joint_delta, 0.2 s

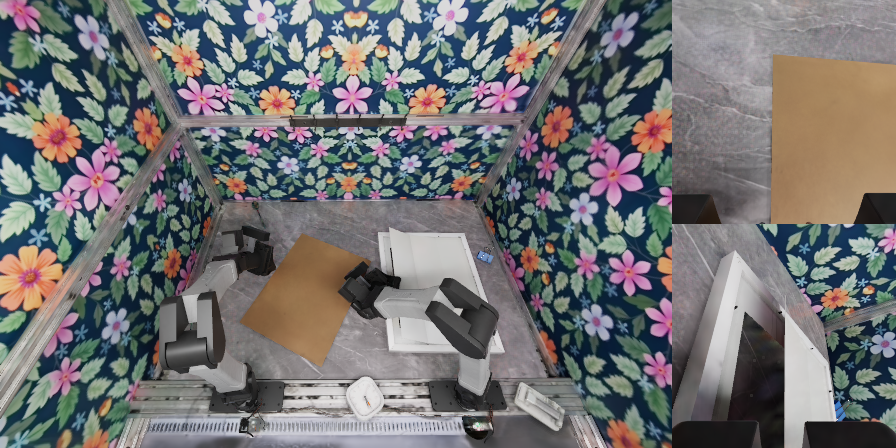R joints 52 111 59 -17 73 5, 320 -152 72, 82 -50 -28, -1 -50 87, 2. L joints 7 93 55 -15 29 21, 376 286 68, 59 -41 -70, -45 -88 14, 29. Camera -103 47 903, 63 1 -78, 0 -100 -1

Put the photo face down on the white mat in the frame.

R482457490484435557525 L500500500500500500501
